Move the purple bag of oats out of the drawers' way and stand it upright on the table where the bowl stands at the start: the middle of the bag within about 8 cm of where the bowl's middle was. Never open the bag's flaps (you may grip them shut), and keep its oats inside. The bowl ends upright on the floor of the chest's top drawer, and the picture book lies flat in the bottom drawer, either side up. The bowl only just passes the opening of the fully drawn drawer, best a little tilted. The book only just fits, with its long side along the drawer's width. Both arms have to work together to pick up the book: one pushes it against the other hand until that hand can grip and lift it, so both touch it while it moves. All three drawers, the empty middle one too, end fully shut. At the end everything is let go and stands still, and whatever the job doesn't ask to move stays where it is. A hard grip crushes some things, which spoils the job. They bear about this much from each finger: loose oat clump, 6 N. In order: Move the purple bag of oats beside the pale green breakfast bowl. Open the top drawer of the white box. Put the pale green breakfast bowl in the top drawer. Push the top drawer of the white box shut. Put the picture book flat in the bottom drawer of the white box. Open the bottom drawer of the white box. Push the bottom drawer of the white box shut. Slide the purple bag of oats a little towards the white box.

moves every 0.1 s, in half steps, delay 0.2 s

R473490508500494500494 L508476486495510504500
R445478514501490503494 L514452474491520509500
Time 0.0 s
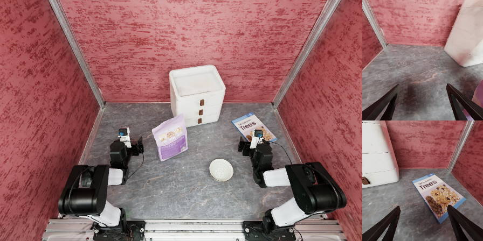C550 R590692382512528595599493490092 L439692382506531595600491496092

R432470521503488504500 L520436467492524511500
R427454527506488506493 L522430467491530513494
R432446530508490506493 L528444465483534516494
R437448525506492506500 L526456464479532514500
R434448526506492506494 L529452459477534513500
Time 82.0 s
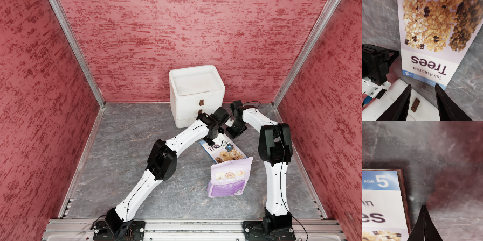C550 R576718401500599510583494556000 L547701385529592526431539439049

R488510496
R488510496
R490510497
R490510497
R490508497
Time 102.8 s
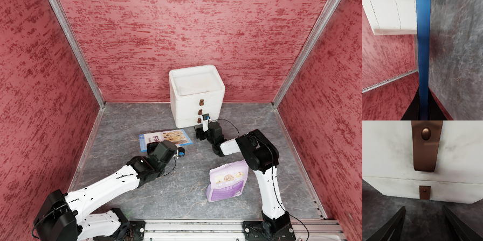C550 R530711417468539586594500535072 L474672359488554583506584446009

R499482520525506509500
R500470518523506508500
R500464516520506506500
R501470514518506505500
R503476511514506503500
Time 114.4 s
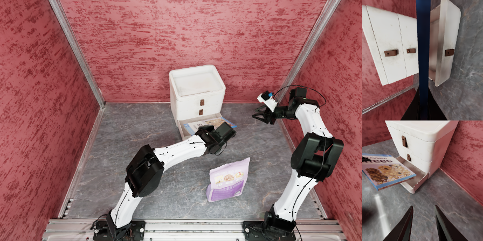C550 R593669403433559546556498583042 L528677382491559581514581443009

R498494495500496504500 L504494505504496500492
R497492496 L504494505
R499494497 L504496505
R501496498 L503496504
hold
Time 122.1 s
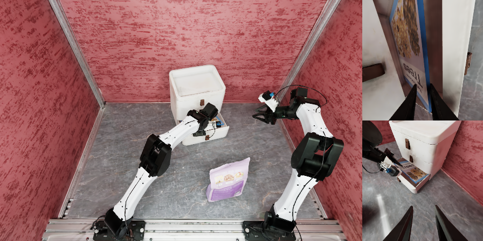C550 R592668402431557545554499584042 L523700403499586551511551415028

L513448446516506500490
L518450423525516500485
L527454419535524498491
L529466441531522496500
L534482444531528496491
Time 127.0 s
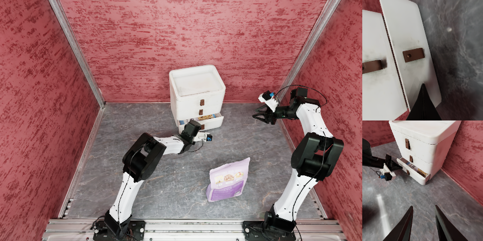C550 R592668402431557545554499584042 L518707406521558579490581443000

L487510529
L488510523
L491510513
L492510511
L491510513
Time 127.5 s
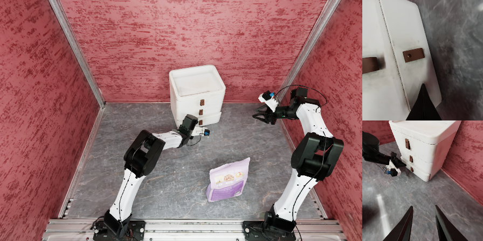C550 R592668402431557545554499584042 L515707415521558578489581443000

L491510518
L488510518
L488510518
L490510510
L492510507
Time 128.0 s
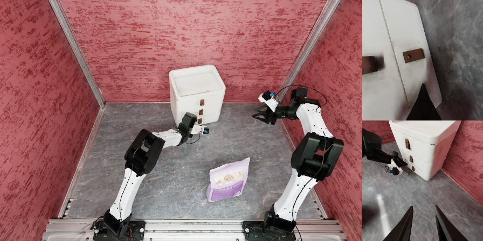C550 R592668402431557545554499584042 L515707417521559578489581442000

L490510506
L490508506
L488508505
L488508505
L490508506
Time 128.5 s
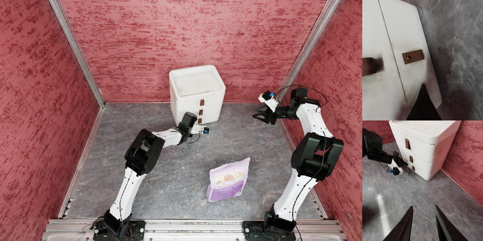C550 R592668402431557545554499584042 L515707418522559578488580442000

L490508506
L490506506
L488502505
L491498504
L491498504
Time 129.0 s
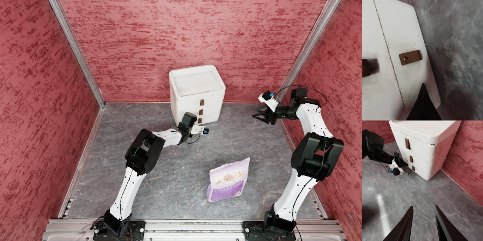C550 R592668402431557545554499584042 L515708418522560577487580441000

L491498504
L491498504
L491498504
L492498502
L495498502
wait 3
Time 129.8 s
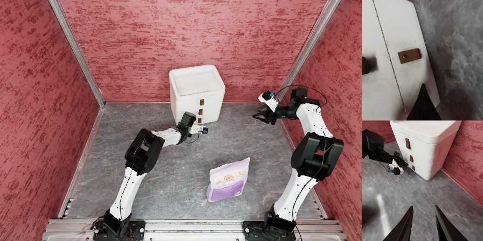C550 R592668402431557545554499584042 L514709419521560577487580441000

L508486472
L516476445
L518474440
L538436420493504487514
L558398408488506476508
L564376389477508467510
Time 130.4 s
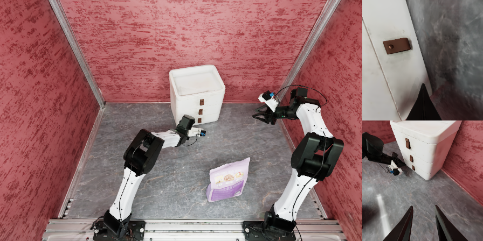C550 R592668402431557545554499584042 L509711415514562577487578439001

L554406406478508473500
L547424398468508474500
L547440387461510475508
L551428371454510471508
L554426390467512473511
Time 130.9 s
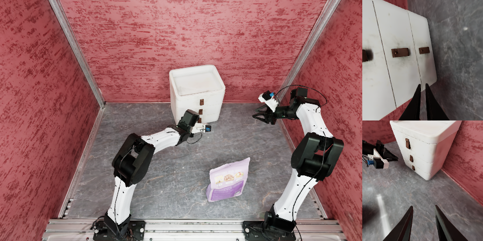C550 R592668402431557545554499584042 L513692404519564575498576435014

L560410387467512469507
L558414379462510469500
L563416359456510468508
L557434381464510474508
L556430373462510473500
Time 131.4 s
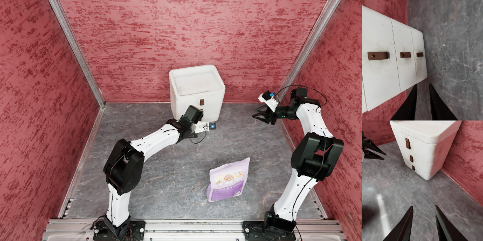C550 R592668402431557545554499584042 L517680393526571565507566425026

L555432366459508471507
L562424349453508468507
L552436372462510473511
L551430366462510473508
L548430363458508473500
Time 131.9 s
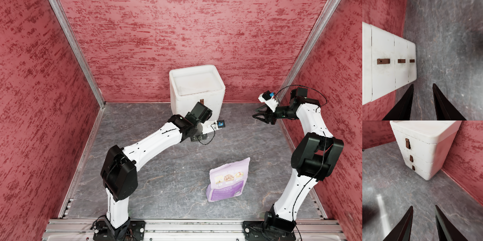C550 R592668402431557545554499584042 L527666375537577552517550415042

L551434357456508472508
L553436354459508471508
L546454359461510475500
L541472363462508478506
L541480368465508477505
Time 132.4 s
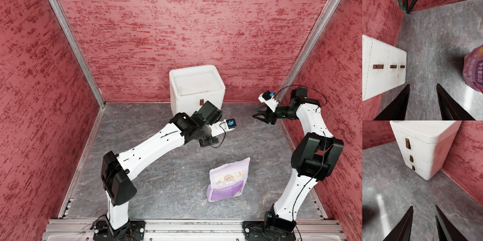C550 R592668402431557545554499584042 L535655360547578541524534409055

L542486370467508478500
L531490394473510483500
L529496407477508483506
L526498417479508484506
L526502417481510485500
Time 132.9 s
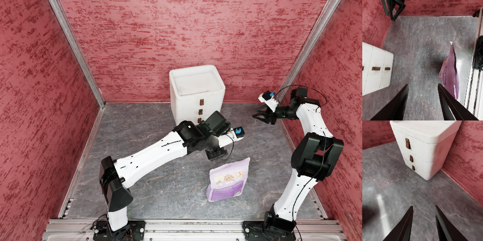C550 R592668402431557545554499584042 L542654345553579532527520406061

L528494417482512483500
L525490423483512484500
L522486428485512485500
L520484432487512486500
L519486431487512486500
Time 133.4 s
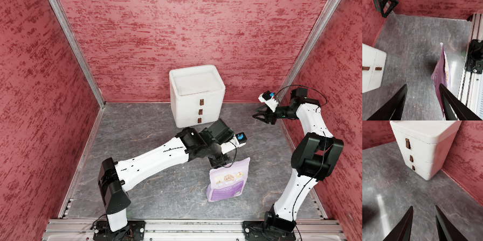C550 R592668402431557545554499584042 L544658339555579528529514405065

L517490430486512488500
L516490432486512488500
L513486437488512489500
L510484442490512490500
L508482446490514490500
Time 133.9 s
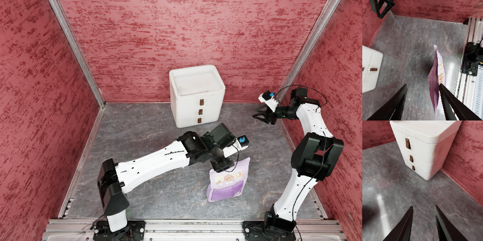C550 R592668402431557545554499584042 L546659336557578527530511405065

L508482447490514493500
L506484446490514493500
L506486446490514493500
L504488454490512493500
L503492470493508496500
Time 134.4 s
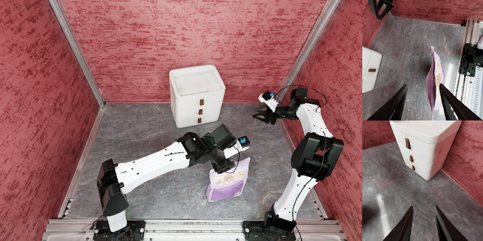C550 R592668402431557545554499584042 L547658334558577526529509405065

L502498488494504499500
L503506495
L501506498
L500506500
L499506502
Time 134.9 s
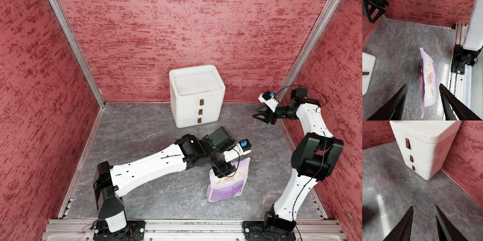C550 R592668402431557545554499584042 L548656329562576520525505403065

L499506502
L501504503
L501504503
L503502504
L503502504
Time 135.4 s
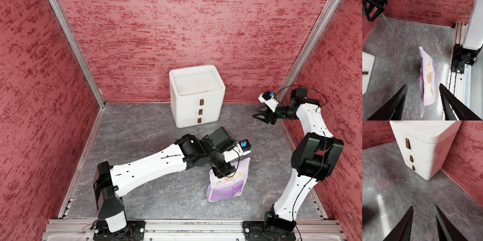C550 R592668402431557545554499584042 L547656329561576520525504403065

L503500504
hold
hold
hold
hold
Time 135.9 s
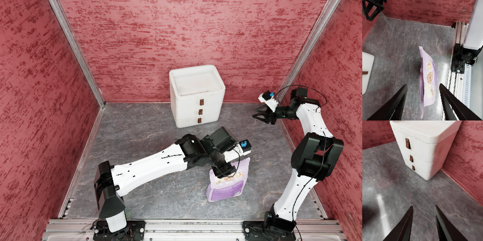C550 R592668402431557545554499584042 L547657329561577519525504403065

hold
L499518502
L501536503
L501536503
L498540504503498499500
L502530505
L503530504503498495500
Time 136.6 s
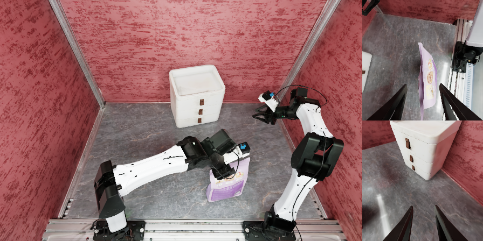C550 R592668402431557545554499584042 L547661329560578519525504403065

L501514503503498495500
L503504504504498493500
L501504503504498493500
L497512501503496495500
L495514502
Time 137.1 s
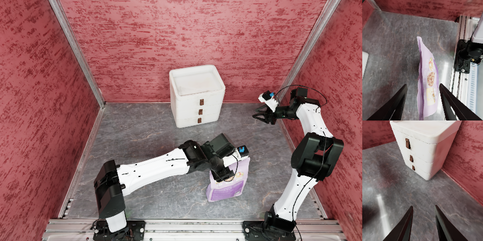C550 R592668402431557545554499584042 L548666329560578519525504403065

L496510503503496495500
L497504501503498495500
L497498501503498495460
L497494501503498495460
L496494500503498495460
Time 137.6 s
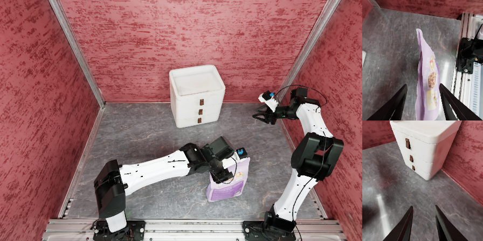C550 R592668402431557545554499584042 L548670329559578519526504404056

L496494500503498495473
L494496494500500496484
L495496493500500496489
L497496494500500496490
L498496495499500497490
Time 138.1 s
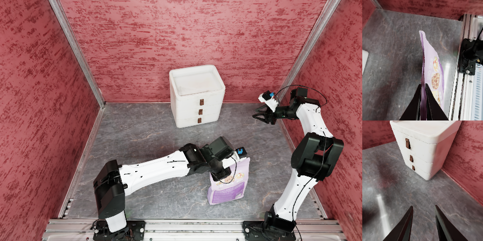C550 R592668402431557545554499584042 L548670330560577521527506404011

L500496496
L500498496
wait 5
L500480504
L501460512
L499454531501502498490
L503446554505502496490
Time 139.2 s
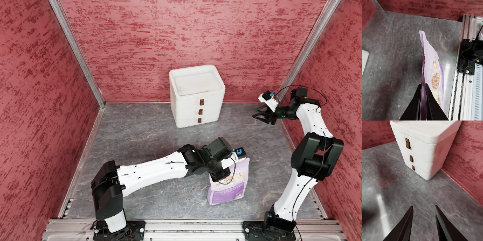C550 R592668402431557545554499584042 L547670330560577522528505404011

L510456580511502492490
L508468595514502491490
L511476578513504493490
L514478567513506493490
L519474558514508491490
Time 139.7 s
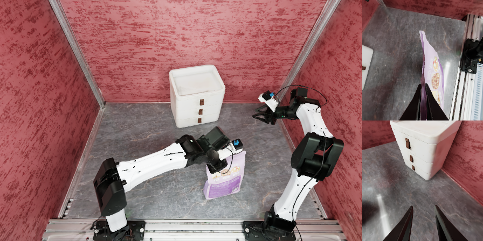C550 R592668402431557545554499584042 L544667338557579521530504405011

L521470554513508489490
L521476550513508489490
L522482543513506489490
L523484537513506489490
L525484534513506489490
